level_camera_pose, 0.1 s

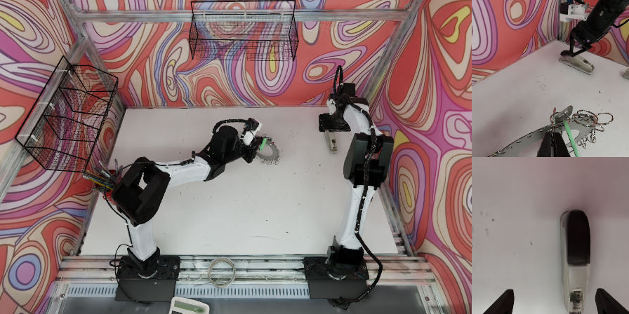R 368 838 709, 1 92 40, 100 -1 0, 70. L 68 751 580, 73 32 60, 64 -1 -77, 2. Camera 937, -2 83 56, 100 2 0
R592710427501592540600499500070 L517688395573532560564499423002

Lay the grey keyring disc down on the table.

R594710427503592538600499496070 L517688395573532560564499423000
